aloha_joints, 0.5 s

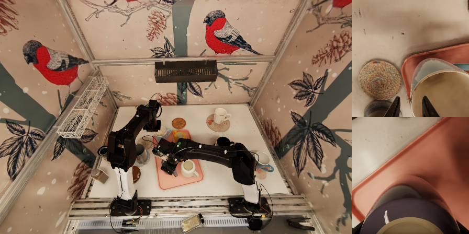R joints 65 116 95 -52 1 0, 194 105 91, 11 25 -96, 90 -43 -1, 84. L joints -14 112 97 -63 -3 -12, 408 208 116, 18 2 -98, -3 -100 -3, 26. Camera -124 59 873, 65 0 -76, -2 -100 -2
[-0.253, 1.956, 1.687, -1.102, -0.048, -0.216, 0.28, 1.138, 2.018, 1.650, -0.913, 0.015, 0.003, 0.91]

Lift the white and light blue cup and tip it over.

[-0.255, 1.959, 1.598, -0.985, -0.045, -0.222, 0.30, 1.133, 2.037, 1.581, -0.848, -0.002, 0.003, 0.46]
